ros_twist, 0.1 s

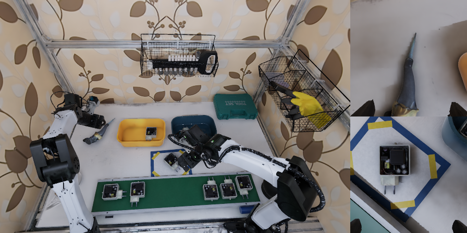R 282 -76 125, 34 26 -90, 62 -78 0, 94. L 531 370 119, 52 -19 -83, -34 -94 1, 79. Camera -107 30 867, 65 -7 -76, -9 -100 2

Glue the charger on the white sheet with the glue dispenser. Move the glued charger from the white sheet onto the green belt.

right_twist: {linear: {x: 0.046, y: 0.112, z: -0.109}, angular: {x: -0.05, y: 0.03, z: 0.10}}
right_gripper: {position: 0.090}
left_twist: {linear: {x: -0.073, y: 0.006, z: -0.231}, angular: {x: -0.04, y: 0.24, z: 0.00}}
left_gripper: {position: 0.077}
